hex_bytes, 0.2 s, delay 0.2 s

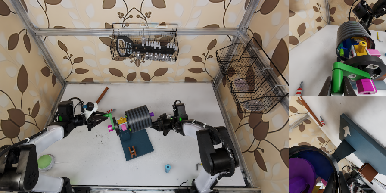R 20 793 438, -88 43 20, 21 74 -64, 6. L -220 715 448, 90 27 33, 35 1 -94, 17. Camera 901, -1 78 63, 100 2 0

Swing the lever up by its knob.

800800800800800800FFF85B8917E9800800800DCE
